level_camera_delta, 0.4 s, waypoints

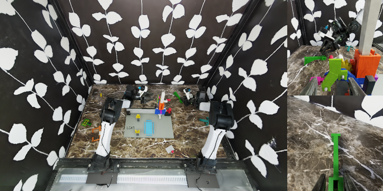R 359 822 644, -42 54 73, 87 0 50, 25. L 72 723 578, 100 0 -3, -3 -5 -100, 46. Camera 883, 1 77 63, 100 -1 0

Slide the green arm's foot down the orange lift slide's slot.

R494507513501500500499 L500500500500500500501
